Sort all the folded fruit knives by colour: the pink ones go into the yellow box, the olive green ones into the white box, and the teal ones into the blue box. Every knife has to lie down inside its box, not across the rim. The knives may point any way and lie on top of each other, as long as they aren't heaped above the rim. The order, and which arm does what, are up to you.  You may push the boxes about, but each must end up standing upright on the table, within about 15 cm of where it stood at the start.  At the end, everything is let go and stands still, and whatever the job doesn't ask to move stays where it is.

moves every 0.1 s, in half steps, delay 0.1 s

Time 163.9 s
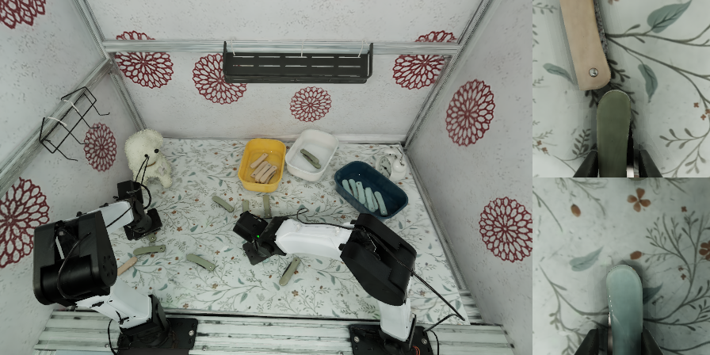C551 R494696334482594528586501551031 L398696353483595527589503546028

R504500500500500498495 L500502500500500500495
R502500500500500498495 L500500500500500500495
R502500500500500498495 L500500500500500500495
R502500500500500500495 L500500500500500500495
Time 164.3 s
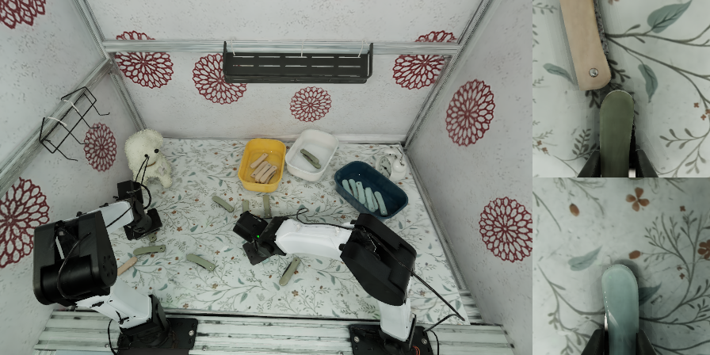C551 R494696334482594528586501551024 L398696353483595527589503546025

R500500500498500500495 L500500500500500500508
R500500500498500500495
R500500500498500500495
R502484498498500500478 L502484498500500500490
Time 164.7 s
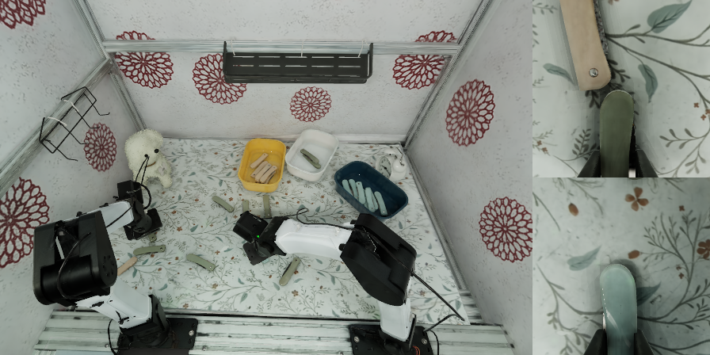C551 R494696334482594528586501551022 L398696353483595527589503546025

R506468498 L506468496
R516446501498502500490 L522444495
R522422507498506502490 L536422494
R531408519500508506490 L554412504506500504490
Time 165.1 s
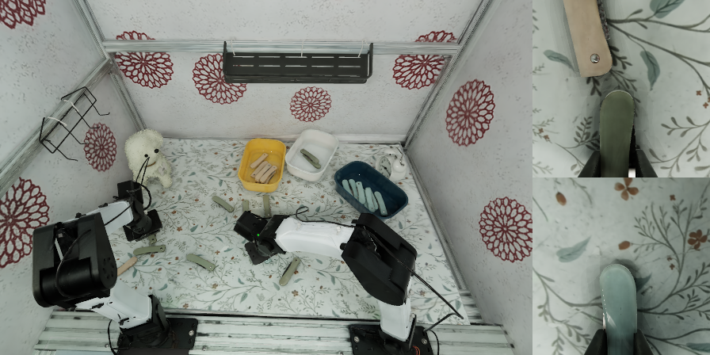C551 R498695334488596525586498550022 L400695350484596523589503546024

R531398531503508512490 L563412513512498505490
R532400541505508516490 L569428511510494506490
R534410543503506516490 L570440507508492504490
R534420543503506516490 L571448511510490504490
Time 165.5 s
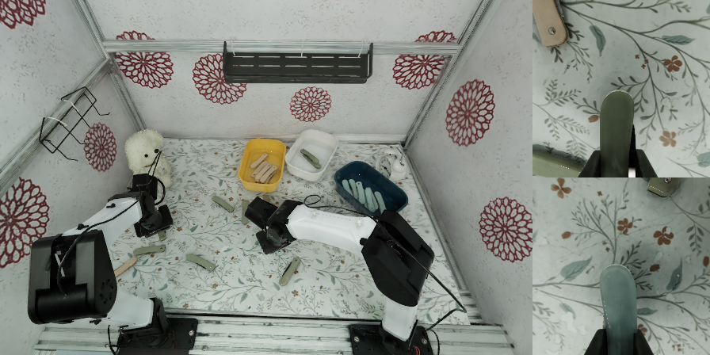C551 R508687338493597523590496543022 L413687350485596523591504542024

R534426545503504516490 L573450513512488503490
R534428545505504518490 L573452517514488503490
R534428549507502518490 L575452519516488503490
R534430551507502518490 L575456521516488503490
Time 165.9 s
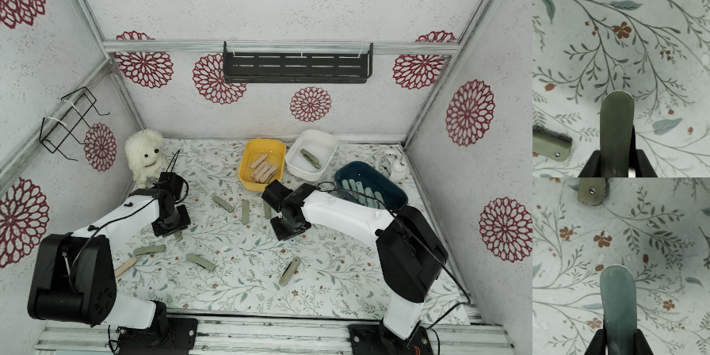C551 R517683343495598520593497537022 L425685348485597521591505541024

R534432553507502518490 L577462521514488503490
R534434553509502518490 L577470519512486503490
R536436552509502516490 L577476519512486501490
R536438552509502516490 L577478517512486501490
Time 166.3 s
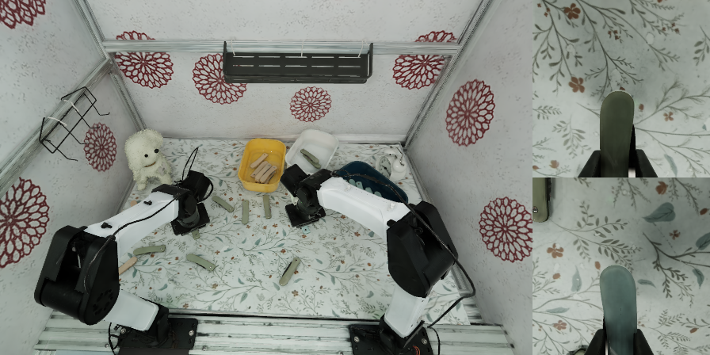C551 R530679351496598518595498531022 L441683349484596524591505541024

R537438556511502516490 L579476518512488501490
R539444556511502514490 L581476520512488501490
R539452556509502512490 L583478518512488501490
R539458556509502512490 L581480516512488499490
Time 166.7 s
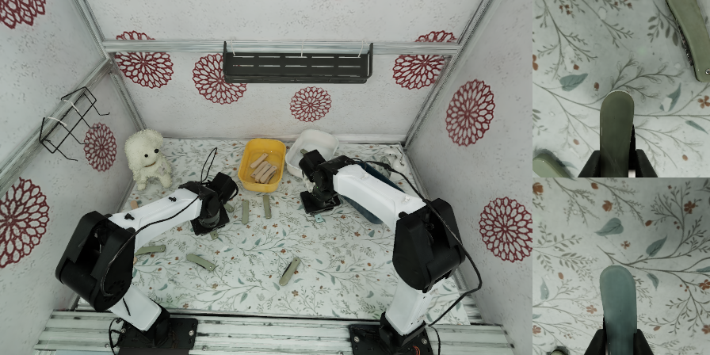C551 R539675357497598518597499525022 L453683349483596524591505542024

R541466558506502510490 L581482514512490499490
R543472558504502510490 L583482516512490499490
R543472560506502510490 L585482516510490502490
R543472560506502510490 L585484516510492502490
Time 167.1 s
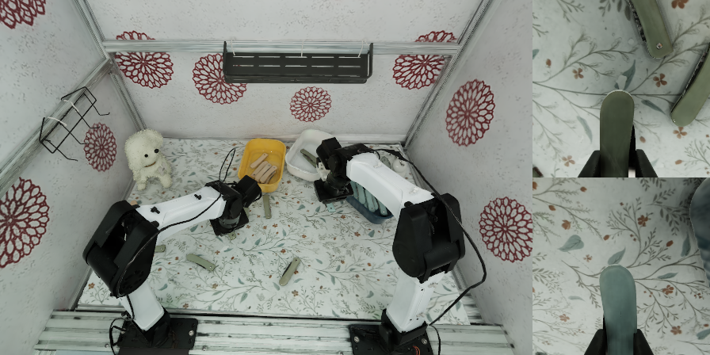C551 R551672366498599516598499519022 L469684349483596524590505543024

R545472558506502510490 L583484512510492502490
R545476560506502508490 L581486510510492502490
R545478560508502508490 L583486510510492500490
R545484560508502508490 L583488510508492500490
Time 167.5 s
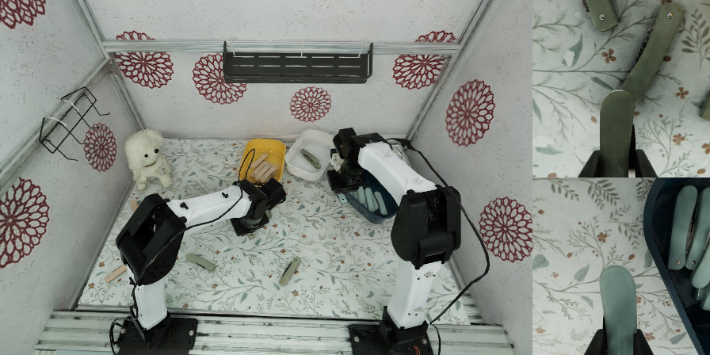C551 R561671372498599515599500513022 L482686350483595525590505544024

R547488560508504508490 L582490508508494502490
R547494562508504508490 L582492508508494502490
R547498562508504508490 L580494506508494502490
R541510560508504506490 L578496506508494502490
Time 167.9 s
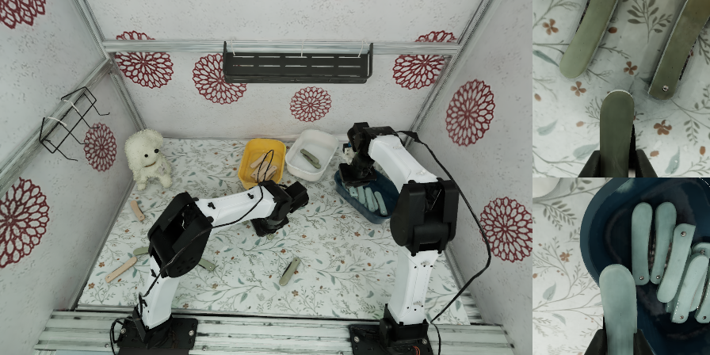C551 R572672380500599513600499508022 L497687350483595525590504544024

R537518558510504506490 L576496507508494504490
R518508545510500506490 L550492506506494504490
R510512542512500505490 L542494504506496504490
R504510544516500505490 L534494502506496504490
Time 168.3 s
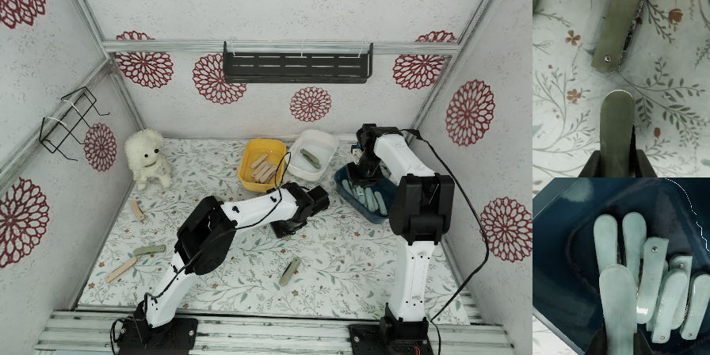C551 R581679384501600508600499502022 L511691350483595526589503545024

R504514546516502505490 L542496504506496504490
R502512542516502505490 L532494503506498504490
R500514536514502505490 L522498501506498504490
R495514532514502505490 L510500502506498504490
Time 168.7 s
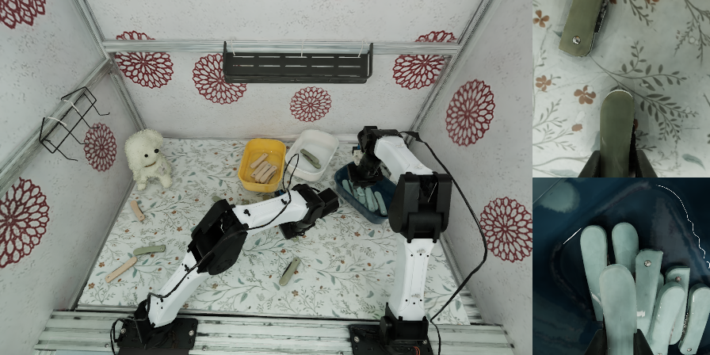C551 R582683386501600509600499501022 L517693350483595525589504546024

R493512532514500505490 L512500507506498502490
R493512530514500505490 L514500507508498502490
R493510530514502503490 L518498507508500502490
R493508530514502503490 L518498505508500500490
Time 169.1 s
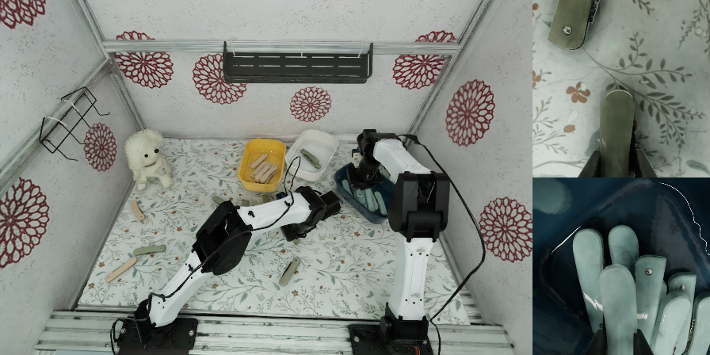C551 R583686387501600509600499501022 L518696350482595525588505546024

R493508532514502505490 L518496507508500500490
R493508532514502505490 L516500507506498500490
R491502528514502505490 L516498507506500500490
R491496528514502505490 L512498503
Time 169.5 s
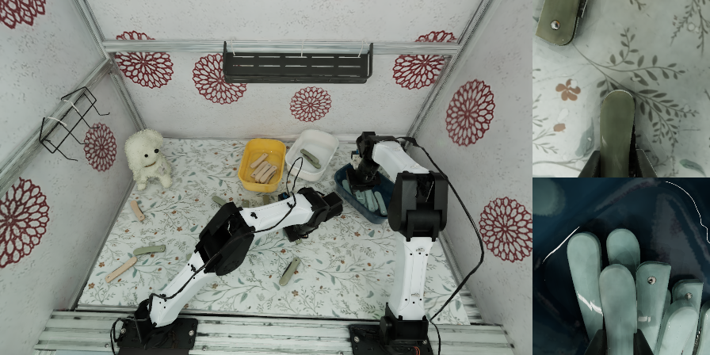C551 R583689387501600509600499500022 L520696351482595526588505546024

R491492528514502505490 L508498502
R491490528512502505490 L508498502
R491490526512500505490 L506500502
R491490526512500505490 L508498502
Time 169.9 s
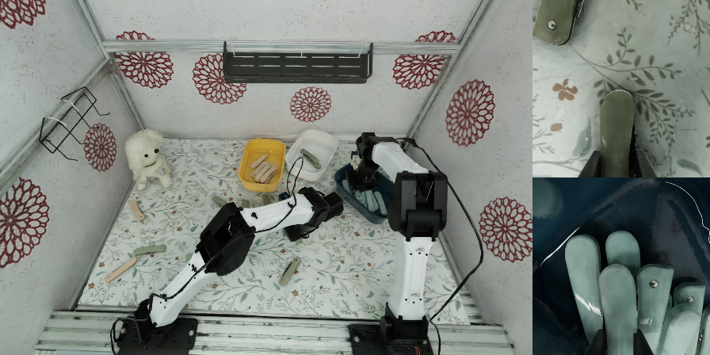C551 R583690387501600510600499500022 L520696351482595526588504546024

R493490524512500503490 L506498502
R495490518510500504490 L506500502
R495492512506500504490
R496492506
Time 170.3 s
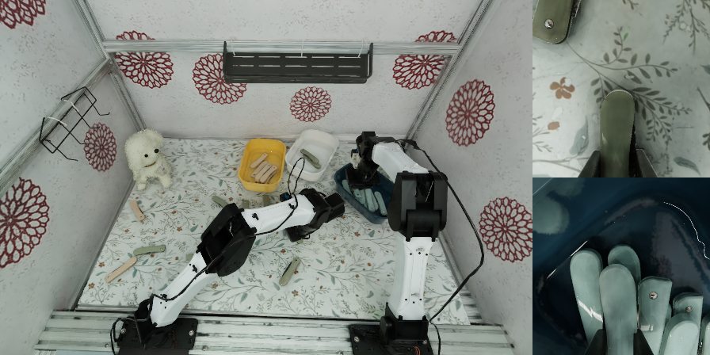C551 R583690390500599514600500499022 L521696351481594527589504546024

R498494502
R500494502
R500494502
R500494502
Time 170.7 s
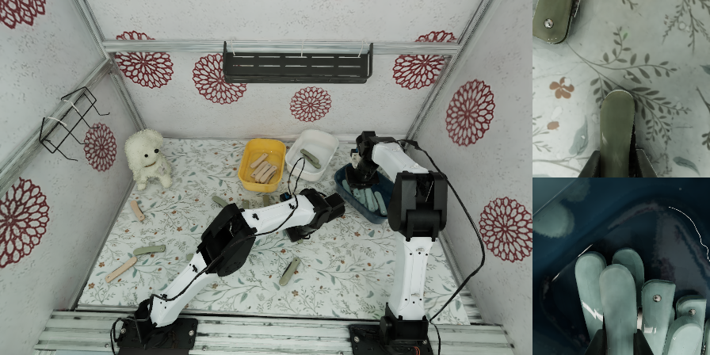C551 R582689390499599514600501500022 L521696351481594528589504546024

R500494502
R500494500
R500496500
hold
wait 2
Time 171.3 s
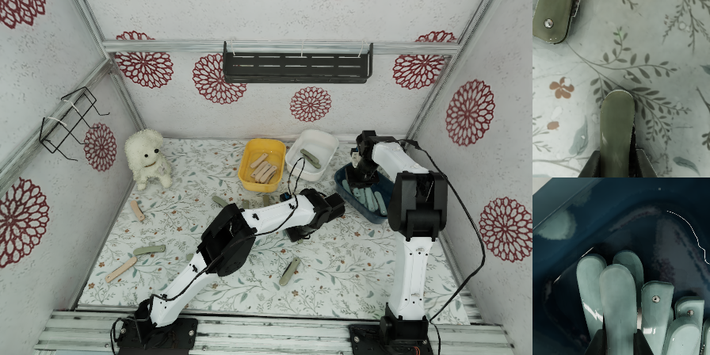C551 R582689391499599515600501500022 L521696351481594528589504546024

hold
hold
R502498498500500498525 L500500502500500500523
R502498498500500498525 L500498502500500500523
R502498498500500500521 L500498502500500500515
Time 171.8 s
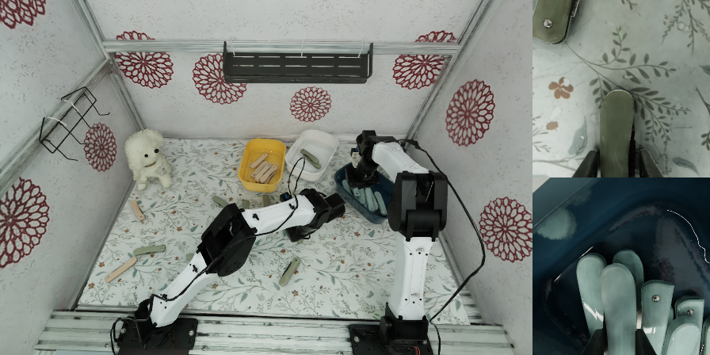C551 R582689391499599515600501500035 L521696351481594528589504546038

hold
R500486498 L496482496
R500476496 L496466494
R498456496502498500500 L481442489498492500500
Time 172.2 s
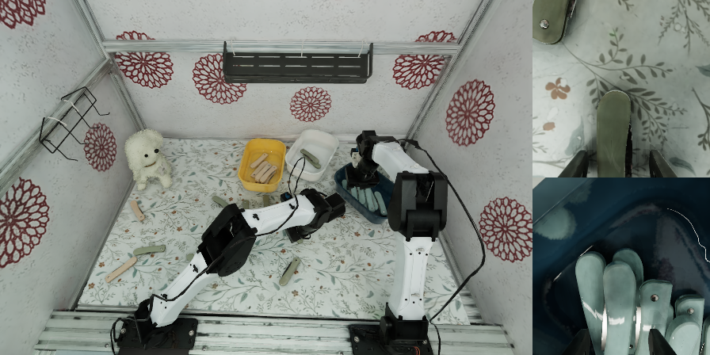C551 R582689390499599514600501500046 L521696351482594528589503546045

R496442494504496500500 L465424484496484498500
R489432488506492502500 L441420479496478498500
R483424485508488502500 L427410477496474494500
R473424479508486504500 L413412478498472492500
